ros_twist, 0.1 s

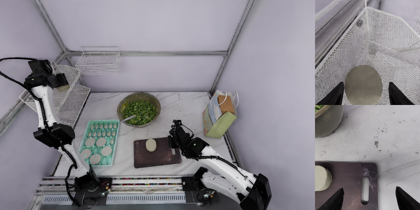R 221 -179 138, 63 10 -77, 14 -99 -1, 79. L 487 525 355, 72 33 -61, 41 -91 -1, 63. Camera -131 -60 876, 64 -1 -77, -1 -100 0

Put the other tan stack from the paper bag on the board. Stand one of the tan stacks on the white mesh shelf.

right_twist: {linear: {x: 0.009, y: -0.030, z: 0.004}, angular: {x: -0.01, y: 0.02, z: 0.03}}
right_gripper: {position: 0.080}
left_twist: {linear: {x: 0.000, y: -0.001, z: 0.003}, angular: {x: 0.00, y: 0.00, z: 0.00}}
left_gripper: {position: 0.062}
